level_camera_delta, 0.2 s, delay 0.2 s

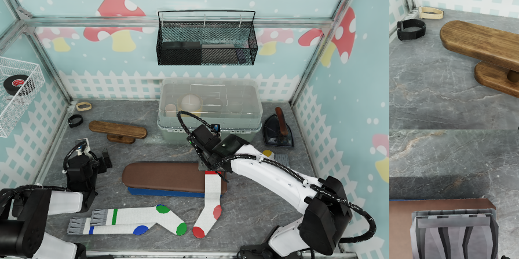R 78 705 401, 3 89 46, 100 -2 -3, 57. L -380 778 470, -24 37 90, 97 0 26, 94. Camera 871, 1 79 61, 100 -2 0

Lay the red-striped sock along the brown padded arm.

R500490501503501500459
